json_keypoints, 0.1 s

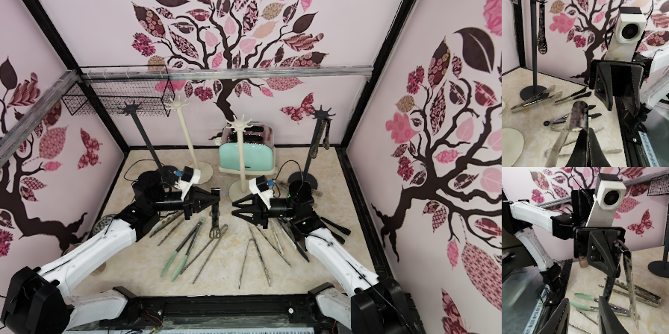R 217 -49 301, 0 100 0, 98 0 -20, 30. L 256 15 295, 11 -99 -11, -96 -13 24, 3. Camera -108 -95 883, 64 0 -77, -2 -100 -2
{"right": {"points": [216.8, -168.8, 300.7, 192.6, -48.8, 306.3, 241.1, -48.8, 296.2]}, "left": {"points": [242.7, 133.3, 308.6, 245.0, 13.3, 298.0, 266.7, 16.3, 292.6]}}

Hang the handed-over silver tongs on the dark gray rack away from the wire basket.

{"right": {"points": [216.8, -168.8, 300.7, 192.4, -48.8, 306.3, 241.3, -48.8, 296.2]}, "left": {"points": [231.1, 128.6, 331.5, 228.0, 8.3, 331.0, 247.6, 9.4, 327.6]}}
